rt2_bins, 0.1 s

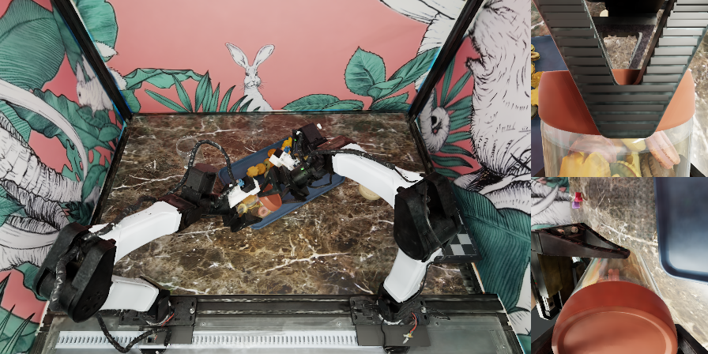R 266 2 163, -21 76 -62, 17 -60 -78, 83. L 254 53 126, 22 -81 -54, -96 -27 1, 82. Camera -139 8 871, 55 1 -83, 0 -100 -2

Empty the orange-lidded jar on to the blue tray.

0 128 128 128 133 104 147 140 128 128 129 128 128 128 142
